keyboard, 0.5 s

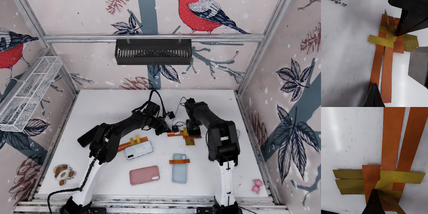R 167 894 500, 1 100 -3, -3 3 100, 0. L 39 896 534, 73 69 1, 19 -19 -96, 0. Camera 912, -1 78 62, 100 1 0

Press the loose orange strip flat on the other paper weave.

R> a13 r66 s47 i8 e3 j2
